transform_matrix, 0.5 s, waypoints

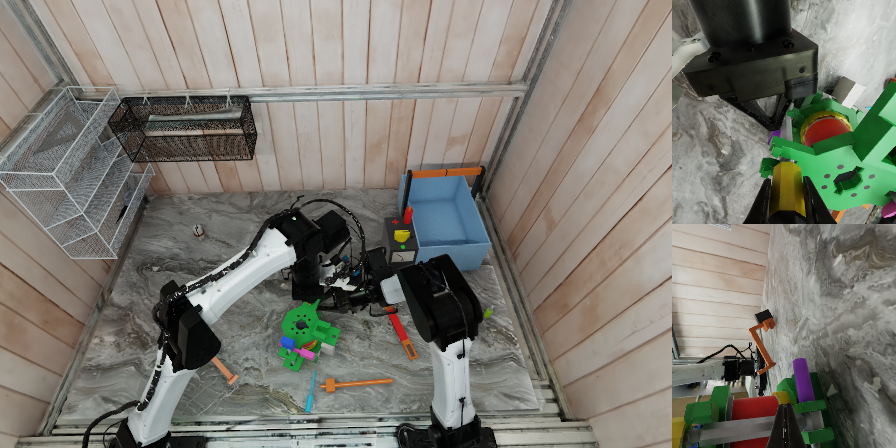R 310 -33 61, -12 96 -26, 20 -23 -95, 0. L 293 -25 145, 0 0 -100, -100 -2 0, 21. Camera -115 -96 903, 63 1 -78, -2 -100 -3
right matrix: 0.972 0.201 -0.123 0.310 0.169 -0.232 0.958 -0.033 0.164 -0.952 -0.259 0.061; gripper: 0.000
left matrix: 0.019 -1.000 0.003 0.293 -1.000 -0.019 0.001 -0.025 -0.001 -0.003 -1.000 0.145; gripper: 0.021

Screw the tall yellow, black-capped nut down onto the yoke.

right matrix: 0.972 0.201 -0.122 0.310 0.168 -0.232 0.958 -0.033 0.164 -0.952 -0.259 0.060
left matrix: -0.917 -0.398 0.010 0.293 -0.398 0.917 0.005 -0.022 -0.011 0.000 -1.000 0.143; gripper: 0.000
